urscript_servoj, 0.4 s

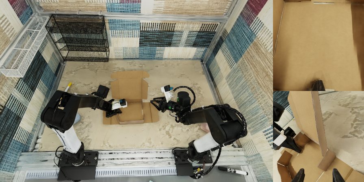R joints 15 86 19 45 -42 16, 298 -108 108, 49 82 -29, 65 -56 -51, 39. L joints -21 100 44 -13 36 59, 272 100 16, 6 -65 -76, -100 -7 -1, 0. Camera -163 27 882, 57 -3 -82, -2 -100 3
servoj([0.2612, 1.5021, 0.3346, 0.7862, -0.7389, 0.2768]) # right
rq_move(146) # right
servoj([-0.3593, 1.7384, 0.7629, -0.2313, 0.6201, 1.0378]) # left
rq_move(255) # left

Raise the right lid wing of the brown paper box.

servoj([0.3794, 1.7192, 0.4990, 1.0024, -0.5590, 0.1912]) # right
rq_move(145) # right
servoj([-0.3660, 1.7460, 0.7680, -0.2462, 0.6030, 1.0305]) # left
